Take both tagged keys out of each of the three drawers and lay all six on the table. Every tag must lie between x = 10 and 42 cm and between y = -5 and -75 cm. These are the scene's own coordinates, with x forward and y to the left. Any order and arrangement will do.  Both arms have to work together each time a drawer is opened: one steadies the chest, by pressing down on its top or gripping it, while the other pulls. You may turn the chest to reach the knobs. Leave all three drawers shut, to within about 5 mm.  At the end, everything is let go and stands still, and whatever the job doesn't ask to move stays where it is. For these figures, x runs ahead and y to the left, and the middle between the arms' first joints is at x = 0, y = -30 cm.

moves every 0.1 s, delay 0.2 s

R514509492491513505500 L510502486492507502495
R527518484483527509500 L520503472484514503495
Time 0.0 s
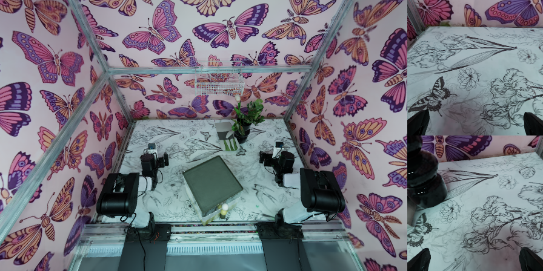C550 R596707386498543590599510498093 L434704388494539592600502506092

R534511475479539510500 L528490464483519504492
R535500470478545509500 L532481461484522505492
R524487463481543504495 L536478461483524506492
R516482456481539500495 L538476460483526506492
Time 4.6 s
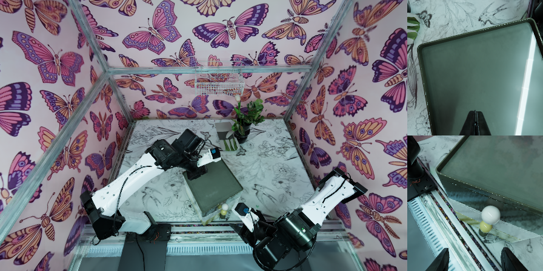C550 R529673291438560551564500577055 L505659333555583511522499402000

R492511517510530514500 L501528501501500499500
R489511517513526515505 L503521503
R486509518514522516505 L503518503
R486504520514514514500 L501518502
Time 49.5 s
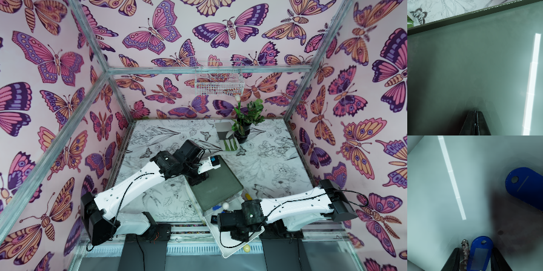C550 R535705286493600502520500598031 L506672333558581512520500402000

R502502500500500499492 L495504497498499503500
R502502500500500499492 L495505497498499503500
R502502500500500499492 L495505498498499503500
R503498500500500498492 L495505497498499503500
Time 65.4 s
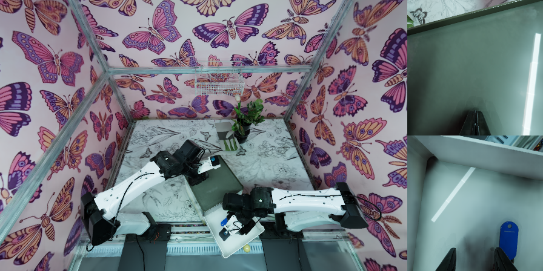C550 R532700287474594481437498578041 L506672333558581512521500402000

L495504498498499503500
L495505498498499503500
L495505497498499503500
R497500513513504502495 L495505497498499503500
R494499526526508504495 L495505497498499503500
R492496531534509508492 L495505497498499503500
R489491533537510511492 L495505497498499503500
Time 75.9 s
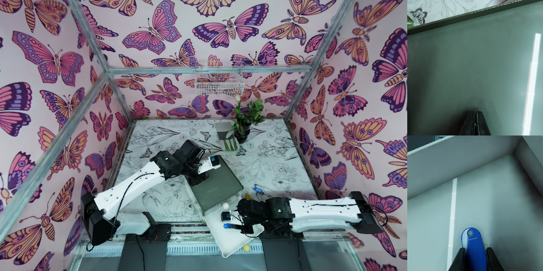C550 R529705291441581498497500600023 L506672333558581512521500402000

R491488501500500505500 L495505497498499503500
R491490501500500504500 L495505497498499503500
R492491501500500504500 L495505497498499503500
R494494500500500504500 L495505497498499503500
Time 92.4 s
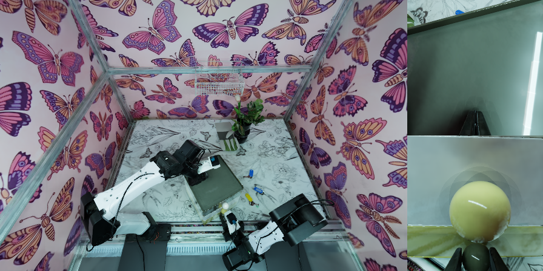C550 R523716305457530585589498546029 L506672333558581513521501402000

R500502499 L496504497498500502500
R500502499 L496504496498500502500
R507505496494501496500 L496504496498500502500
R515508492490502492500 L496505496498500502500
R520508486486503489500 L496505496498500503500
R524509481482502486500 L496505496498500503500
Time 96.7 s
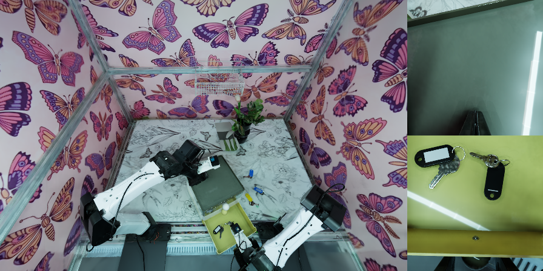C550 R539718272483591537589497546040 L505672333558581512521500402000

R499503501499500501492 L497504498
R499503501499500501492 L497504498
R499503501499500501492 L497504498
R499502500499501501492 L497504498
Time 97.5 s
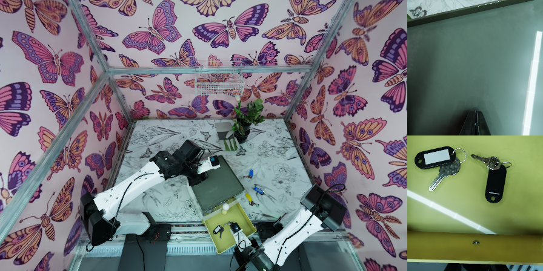C550 R538718273483592536588498547029 L505672333558581512521500402000

L497504498
L498504498
L497504498
R502501497 L497504498
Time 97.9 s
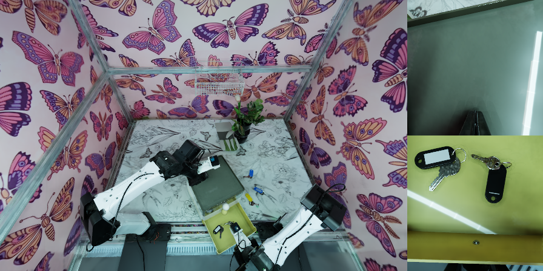C550 R538718273482591537588498547029 L505672333558581512521500402000

R504501494500502500500 L497504498
R505501491 L497504498
R507501488 L497504498
R508501485 L497504498
R509501482497501499500 L498504498
R508501482496500498500 L497504498
R507501484495500497500 L497504498
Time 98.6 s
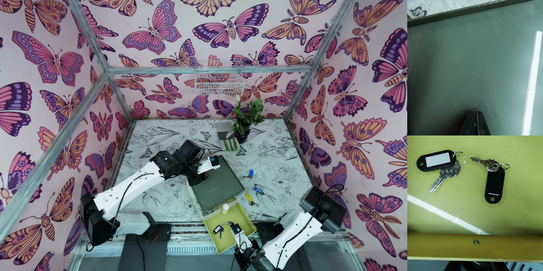C550 R539718272480589541588499547029 L505672333558581512521500402000

R506501485495500497514 L497504498
R506501485494500497515 L497504498
R506500486495500497510 L497504498
R504499489496500497500 L497504498
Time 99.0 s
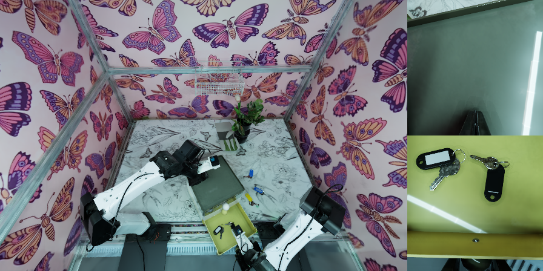C550 R539719271481590539589499546042 L505672333558581512521500402000

R503498492498500498500 L497504498
R503499498 L497504498
R504499501 L497504498
R504500503 L497504498
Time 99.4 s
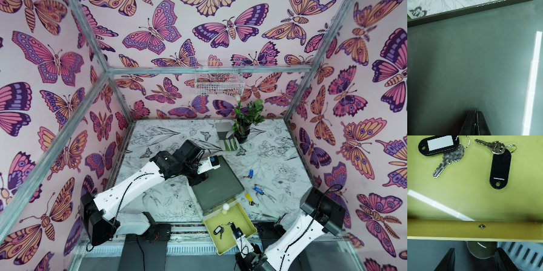C550 R540718267481592535589500546043 L505672333558581512521500402000

R502500503 L497504498
R501500502 L497504498
L497504498
L497504498
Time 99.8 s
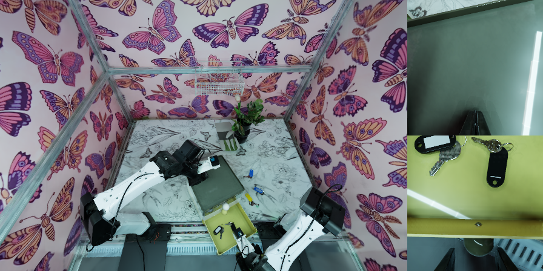C550 R541718268483592536589499546043 L505672333558581512521500402000

L497504499
L497504499
L497504499
R502483507505501500500 L497504498
R505465513509503500500 L497504498
R496452519514503505508 L497504498
R487446525518503511508 L497504498
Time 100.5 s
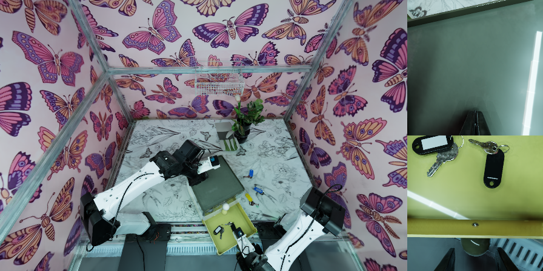C550 R541716268485591539589496545043 L505672333558581512521500402000

R480457535523501515509 L497504498
R475469541526500518505 L497504498
R474478546528499518507 L497504498
R473483548530499519505 L497504498
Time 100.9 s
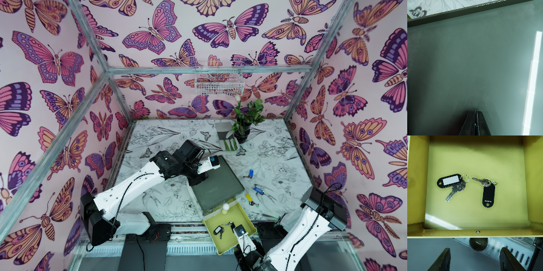C550 R536703274475581553590499544054 L505672333558581512521500402000

R473486548531499518507 L497504498
R471486544530498519505 L497504498
R470486541528498518506 L497504499
R472487540528497517500 L497504499
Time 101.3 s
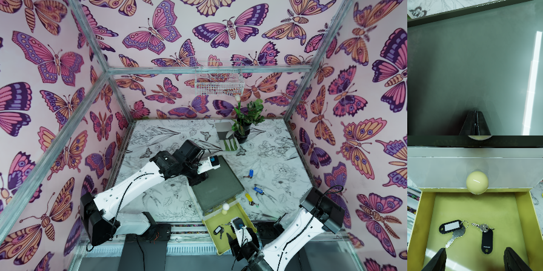C550 R529701290466556575591499542064 L505672333558581512521500402000

R476491533522498512500 L497504498
R481493526516498509500 L497504498
R483493518511498507500 L497504498
R486494516509498506500 L497504498
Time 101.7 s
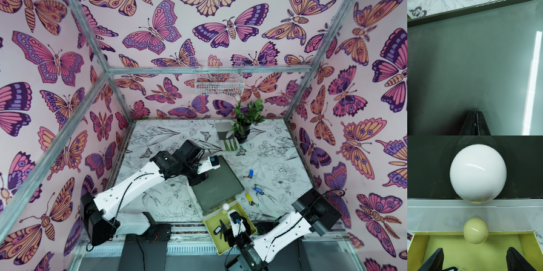C550 R524700301462539584591498542066 L505672333558581512521500402000

R487492514506498505500 L496504501
R487491513504498506500 L495504503
R488490512502499505500 L493504506
R488491512502499505500 L492504510
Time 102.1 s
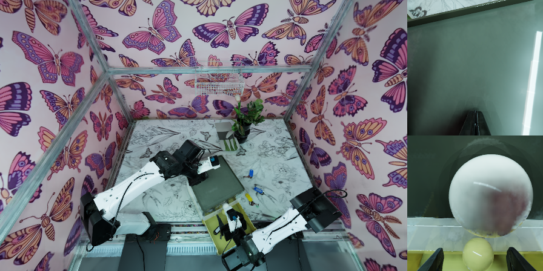C550 R522701305460535585590496543066 L505672333558581512520499402000

R491492514502501505500 L491504511
R494493516502502505500 L492503512
R496493512501502505500 L494502508
R497493509501501504500 L496502505
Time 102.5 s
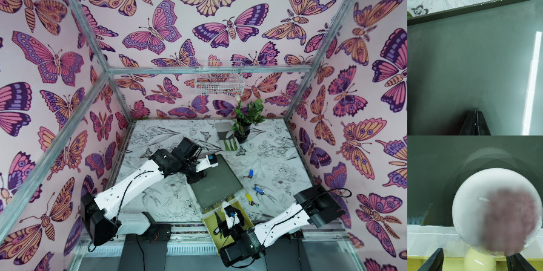C550 R521701308460534585590496544066 L503672336558581511521499402000

R498494506501501504500 L498502503
R498494505501502505500 L498503503
R498494505501502505500 L498503503
R498494505500502505500 L498503502
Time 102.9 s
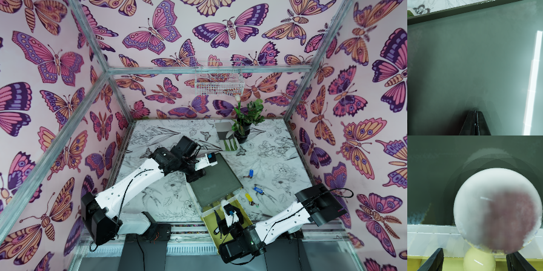C550 R521701309460534585589495545066 L503672337558581511520499402000

R499494505500502505500 L498503502
R499494504501502504500 L499503502
R499495502501501503500 L499504501
R500496501 L500504501
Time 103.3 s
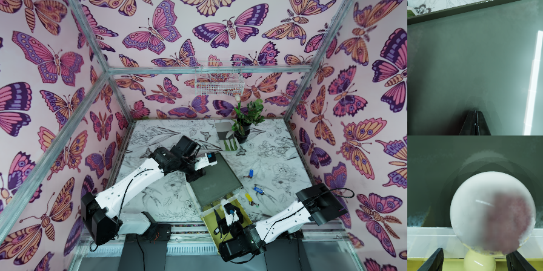C550 R520700310460534585590498543066 L502672337557581512521499402000

R500496501 L500503500
R500496501 L500504501
R500497501 L499503501
R500497501 L499503501
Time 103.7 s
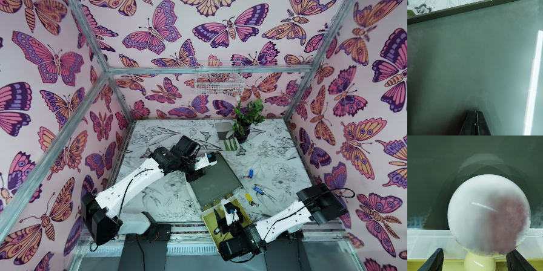C550 R520700310459533585590499543066 L502672337557581512521499402000

R500497501 L499503500
R500497501 L500504500
R500498501 L500504500
L500504501
L499504501
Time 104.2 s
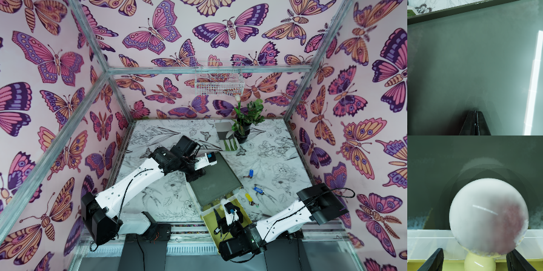C550 R520699310459533585590499543066 L502672337557581512521499402000

L499504501
L499503500
R508504493499497490500 L500504500
R515509485498494479500 L500504500
R519511475497485465500 L500504501
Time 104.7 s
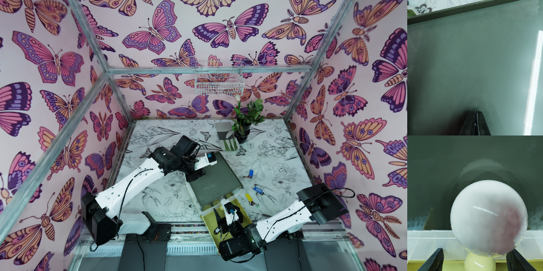C550 R521699310460532586590496543066 L502672337557581512521499402000

R521516467495477453500 L499504501
R524522468494472446500 L499504501
R524525470493470442500 L499503500
R524527472493467442495 L500504500
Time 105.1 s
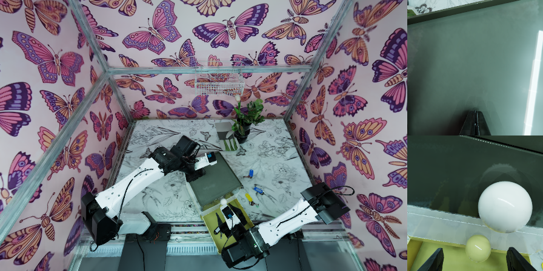C550 R524698304458544579575468557066 L502672337557581512521499402000

R523528472492465442495 L500504500
R523529472492462444492 L500504500
R521529471491460445494 L499504501
R520528472489458448492 L499504501
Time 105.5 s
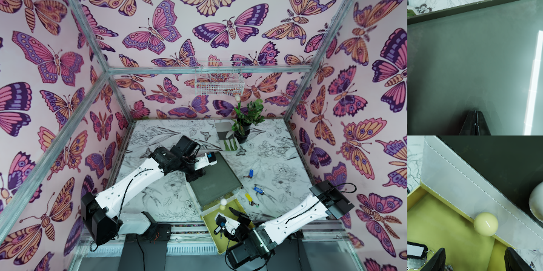C550 R527701300461561569540444572060 L502672337557581512521499402000

R518526472488456451495 L499504501
R516523471486453454494 L500504500
R515522469485450457500 L500504500
R513519469484448460494 L500504500
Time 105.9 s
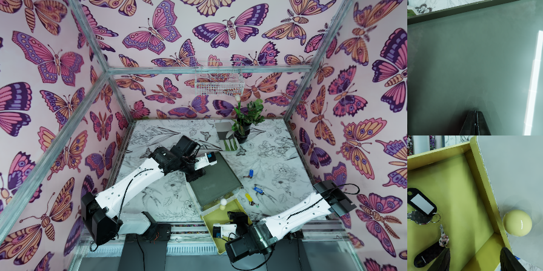C550 R530705297469577555488439579051 L502672337557581512521499402000

R513517469483446463500 L499504501
R512514469482445466494 L499504501
R512512469481443469500 L500504500
R513510469481442471494 L500504500
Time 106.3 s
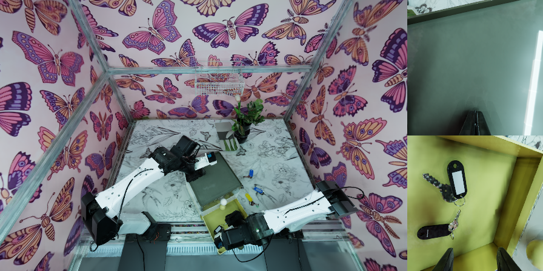C550 R531708296477589539439456565044 L502672337557581512521499402000

R514509470481441472500 L500504500
R516509470480440474500 L499504501
R517509471480440476500 L499504500
R517512473479443479500 L499504500
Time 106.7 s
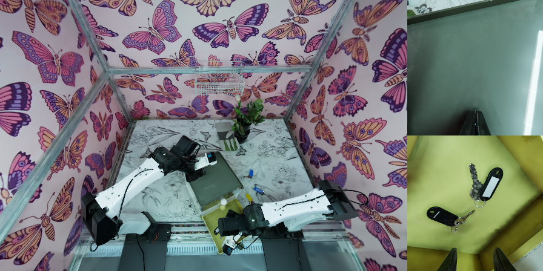C550 R531709296484596522405479523039 L502672337557581512521499402000

R514514474479446481500 L500504500
R516524475480461483500 L500504500
R518531475481474485500 L500504501
R516525474483485489500 L499504501
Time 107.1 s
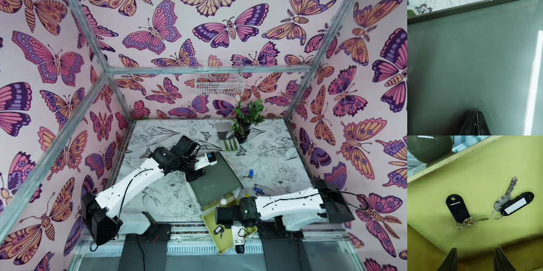C550 R533713297493599511402495483039 L502672337557581512521499402000

R515517474484491491500 L499504501
R510508473485494494500 L500503500
R510506474485496494500 L500504500
R512506474485497494500 L500504500
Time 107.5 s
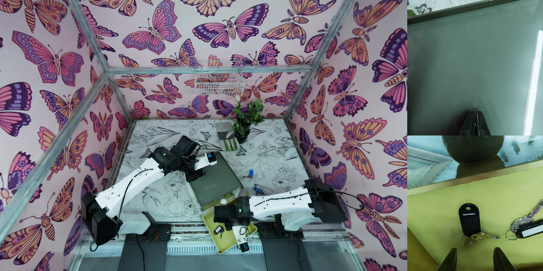C550 R533717297496600508403498475039 L502672337557581512521499402000

R512506474486498493500 L499504501
R512505476487498494500 L499504501
R511504480488499494500 L499504501
R509502483490499496500 L500504500
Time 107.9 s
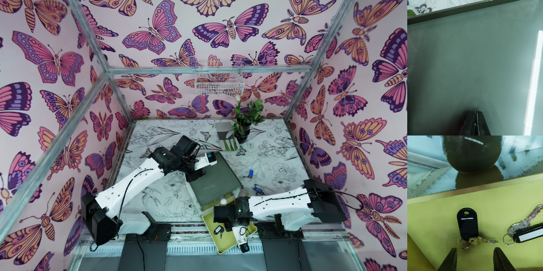C550 R534718295498600504404499474039 L502672337557581512521499402000

R506501487492500497500 L500504500
R503500490495500499500 L500504500
R501500494497500500500 L500504500
R500500497 L500504500
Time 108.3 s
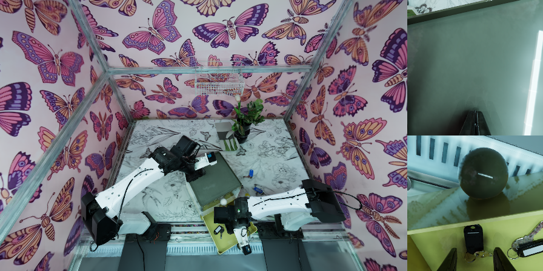C550 R536719291502600496404501473039 L502672337557581512521499402000

L499504500
L499504501
R499499502 L499504501
R499499502 L500504500
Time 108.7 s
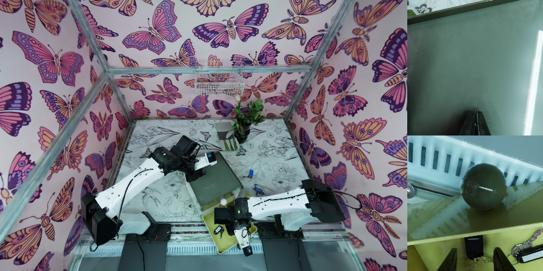C550 R537719291502600495404500473039 L502672337557581512521499402000

R499499502 L500504500
L500504500
L499504501
L499504501
L499504501
L500504500
R498505503 L500504500
R497510505501499502500 L500504500
R501515505501500501500 L499504501
R503517504 L499504500
R501513503 L499504500
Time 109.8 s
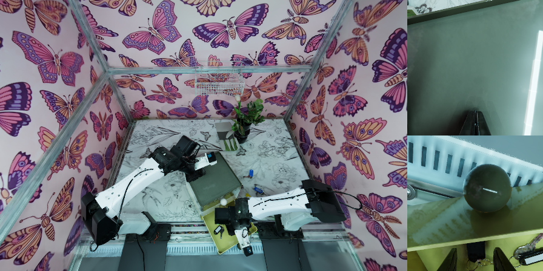C550 R538721291502600495404501473039 L502672337557581512521499402000

R497508503 L500504500
R494503503501499501495 L500504500
R494503503501499501495 L500504501
R494503503501499501492 L499504501
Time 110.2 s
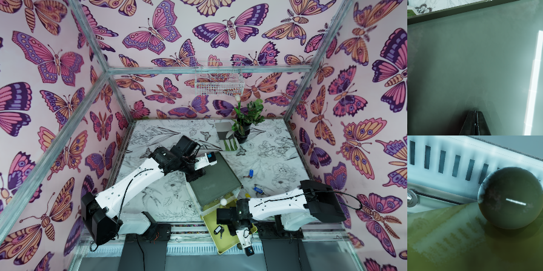C550 R539723291502600495404501473036 L502672337557581512521499402000

R495503503500499500492 L499504501
R496503503500500500492 L499503500
R498502502500500500492 L500504500
R499502502501500500492 L500504500
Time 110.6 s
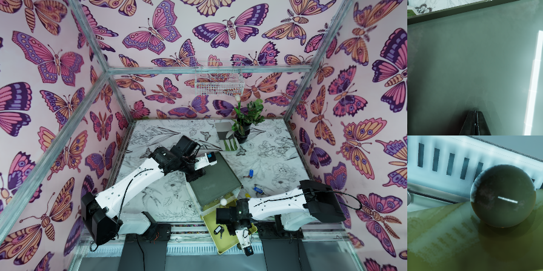C550 R538723291501600494404499472025 L502672337557581512521499402000

R500502502501500500492 L500504500
R501499501501500499492 L499504501
R502495501501500498495 L499504501
R500492501501500499495 L499504501
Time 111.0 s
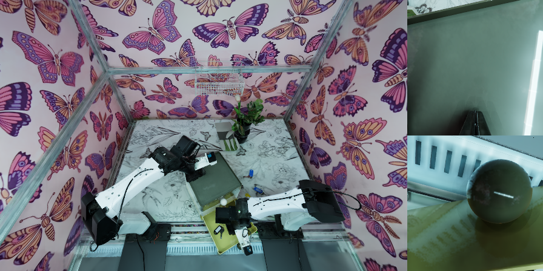C550 R538723291501600494404499473021 L502672337557581512521499402000

R497488501501500500506 L500504500
R497489500 L500504500
R498490499 L500504500
R501492498 L500504500
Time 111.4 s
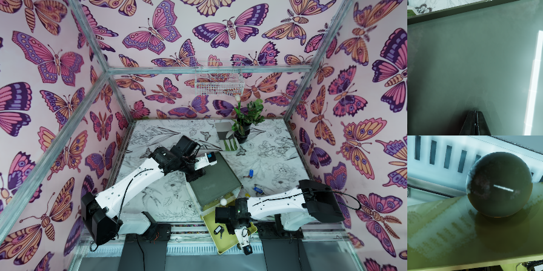C550 R537722292501600496404500473021 L502672337557581512521499402000

R502493498 L499504500
R501493498 L499504501
R500493498 L499504501
R500494498 L500504500
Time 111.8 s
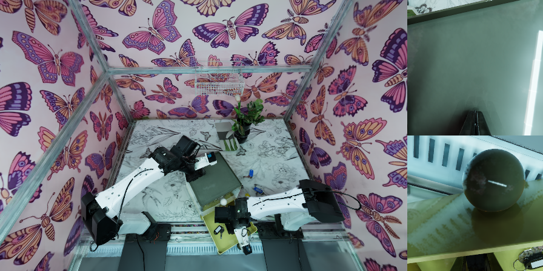C550 R537722292502600496404501473021 L502672337557581512521499402000

R500495499 L500504500
R500497499 L500504500
R500498499 L499504501
L499504501
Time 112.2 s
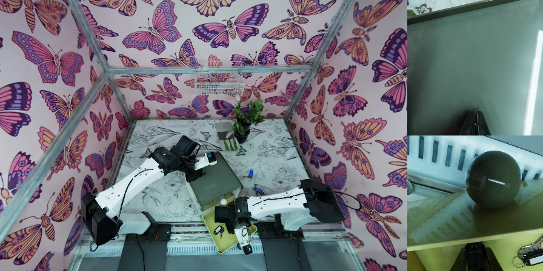C550 R537720292502600496404501473021 L502672337557581512521499402000

L499504501
L500504500
L500504500
R512482499499502496500 L500504500
R524463499499503492500 L499504501
R535447505499512493500 L499504501
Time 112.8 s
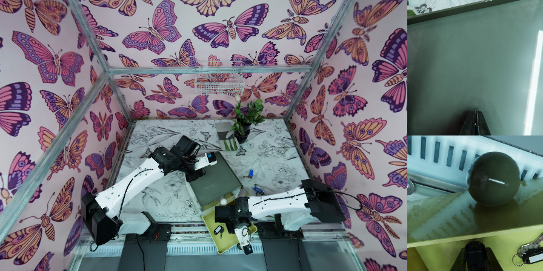C550 R538718292502600496404501473021 L502672337557581512521499402000

R546443510499520494500 L499504501
R554458521499533495500 L500504500
R554472528498541495500 L500504500
R551485532498546495500 L500504500
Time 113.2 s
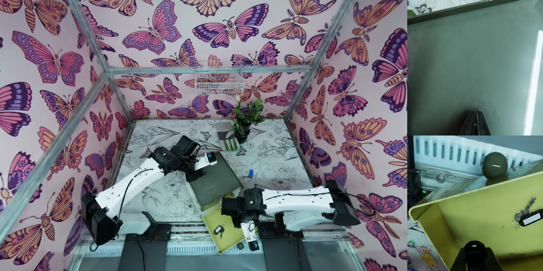C550 R545701296498600497401498490021 L502672337557581512521499402000

R546492533497546496500 L499504501
R543496534498545498500 L499504501
R542498536498544499500 L500504500
R542506539499542501500 L500504500
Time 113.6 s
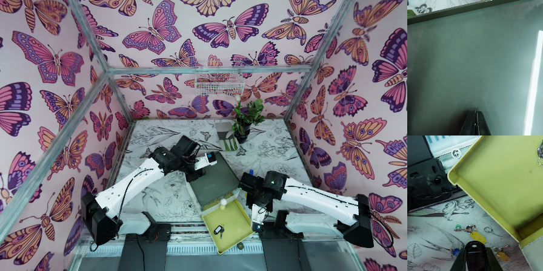C550 R561696309497600498410498543021 L502672337557581512521499402000

R542513542501541502500 L500504500
R545526543502538502500 L499504501
R547537546503537502500 L499504501
R546542544503535501500 L499504500
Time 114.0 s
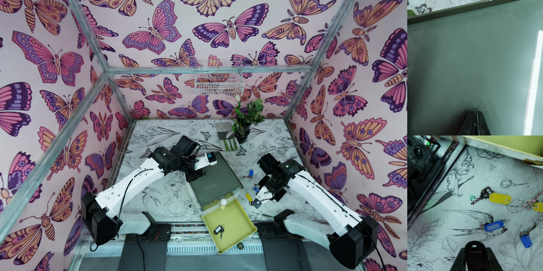C550 R580699323496600501451497587021 L502672337557581512521499402000

R545543543504532501500 L500504500
R538540538504527501500 L500504500
R534537534505524500500 L500504500
R522535525504515500500 L499504501
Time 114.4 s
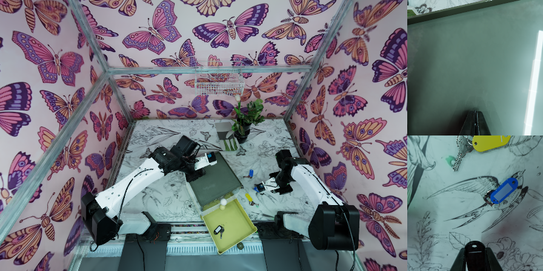C550 R593710331496600499484500599021 L502672337557581512521499402000

R513536515503509500500 L499504501
R505530506501504501500 L499504501
R501525501 L500504500
R500516501500501501515 L500504500
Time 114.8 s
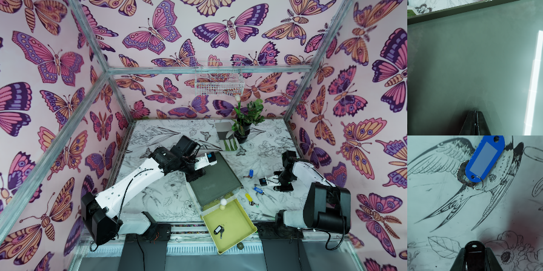C550 R599720336496600500497500600021 L502672337557581512521499402000

R499511499500501501515 L500504500
R499508499499501501510 L499504500
R499507499 L499504500
R499507498 L500504500
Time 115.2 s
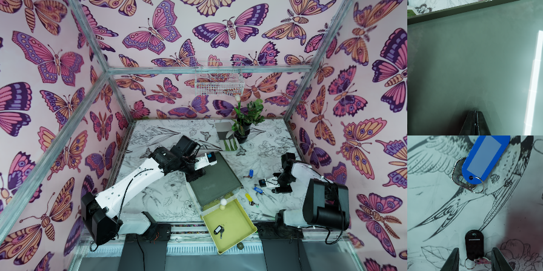C550 R599722336496600500498499600035 L502672337557581512521499402000

R499507498 L500504500
R499507498 L500504501
R499506498 L499504501
R499504499 L499504501
